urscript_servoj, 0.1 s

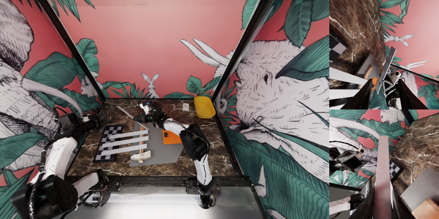R joints 39 121 85 15 -46 38, 368 143 182, 7 96 -25, 59 -24 -77, 30. L joints 26 65 49 -22 48 -67, 331 322 229, 78 -46 -42, 42 -10 90, 49. Camera -43 -67 796, 64 1 -77, 3 -100 1
servoj([0.6794, 2.1053, 1.4788, 0.2693, -0.8102, 0.6613]) # right
rq_move(172) # right
servoj([0.4599, 1.1407, 0.8492, -0.3789, 0.8438, -1.1644]) # left
rq_move(117) # left

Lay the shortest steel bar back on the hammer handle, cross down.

servoj([0.6735, 2.1658, 1.6762, -0.1062, -0.8454, 0.2763]) # right
rq_move(255) # right
servoj([0.5740, 1.2542, 0.9981, -0.7454, 0.8253, -0.9574]) # left
rq_move(114) # left
